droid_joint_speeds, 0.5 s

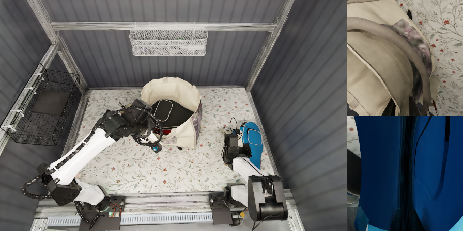R joints -1 66 17 -2 51 -17, 235 -435 79, 40 -78 -48, -25 -60 76, 12. L joints -47 83 94 -69 -6 101, 247 66 284, 43 -32 -84, -44 74 -51, 14. Camera -161 -16 970, 57 -3 -82, -3 -100 1

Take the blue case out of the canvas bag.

[0.07, 0.22, -0.05, 0.23, 0.12, 0.00, 1.00, 0.00, 0.00, 0.00, 0.00, 0.00, 0.00, 1.00]
